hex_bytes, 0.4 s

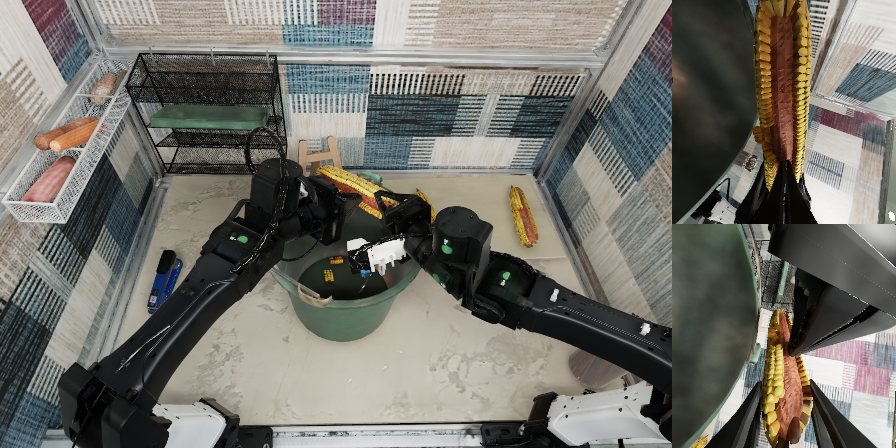R 88 534 459, -51 16 85, -18 -98 8, 47. L 37 530 474, 73 31 61, 8 -92 38, 0. Camera 885, 1 79 62, 100 -1 0

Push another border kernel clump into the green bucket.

7F481B8047F57EF804F7E7F77F1807800800800FFF
